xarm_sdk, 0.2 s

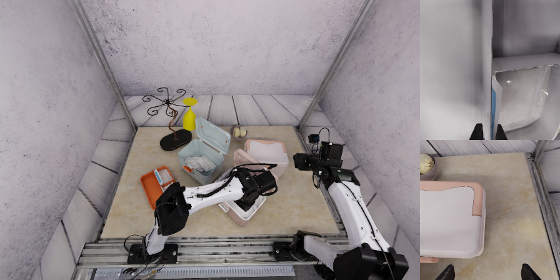R 329 -351 245, 76 -5 -65, -7 -100 0, 61. L 178 -98 140, 18 -18 -97, 67 -69 25, 9. Camera -121 75 900, 65 -2 -76, -2 -100 1
right.set_servo_cartesian([329.5, -351.5, 244.6, -179.8, -49.2, -3.9])
right.set_gripper_position(573)
left.set_servo_cartesian([178.3, -98.1, 140.0, 165.3, -0.2, 44.1])
left.set_gripper_position(82)

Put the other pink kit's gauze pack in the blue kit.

right.set_servo_cartesian([329.4, -351.3, 244.8, -179.8, -49.3, -3.9])
right.set_gripper_position(579)
left.set_servo_cartesian([180.3, -99.9, 143.5, 164.6, -0.2, 44.1])
left.set_gripper_position(0)
